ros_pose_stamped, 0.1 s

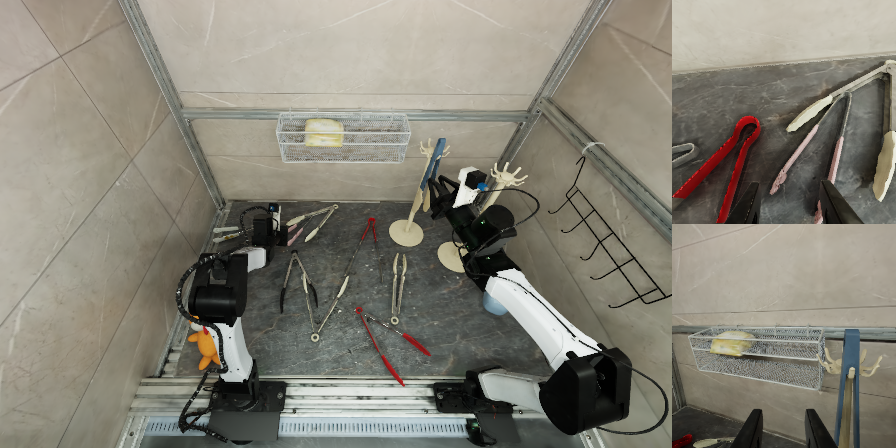R 415 -186 426, 91 36 22, 38 -92 -5, 29. L 524 282 93, 84 -7 -54, -10 -100 -2, 39. Camera -114 72 885, 64 0 -77, 1 -100 1
right_pose: {position: {x: 0.4152, y: -0.1860, z: 0.4258}, orientation: {x: -0.617, y: -0.104, z: -0.762, w: 0.167}}
right_gripper: {position: 0.0294}
left_pose: {position: {x: 0.5237, y: 0.2817, z: 0.0932}, orientation: {x: 0.875, y: -0.047, z: 0.481, w: 0.016}}
left_gripper: {position: 0.0393}

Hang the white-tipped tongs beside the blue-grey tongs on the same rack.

right_pose: {position: {x: 0.3898, y: -0.1700, z: 0.3800}, orientation: {x: -0.696, y: -0.128, z: -0.690, w: 0.153}}
right_gripper: {position: 0.0292}
left_pose: {position: {x: 0.5489, y: 0.2488, z: 0.0814}, orientation: {x: 0.893, y: -0.094, z: 0.437, w: 0.039}}
left_gripper: {position: 0.0388}
